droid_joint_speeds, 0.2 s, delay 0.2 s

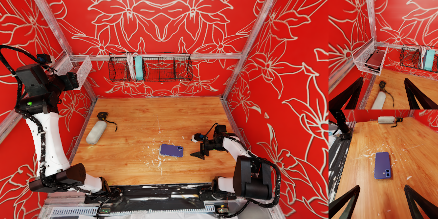R joints -8 76 39 -48 -56 -84, 221 -192 105, 17 82 -55, 98 -20 0, 93. L joints 19 86 118 -47 6 3, 389 424 498, 95 21 -24, 22 -98 0, 85. Camera -131 -14 866, 65 -1 -76, -2 -100 0

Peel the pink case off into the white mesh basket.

[0.00, 0.00, 0.00, 0.00, 0.00, 0.00, 0.00, 0.00, 0.00, 0.01, -0.01, 0.00, 0.00, 0.08]
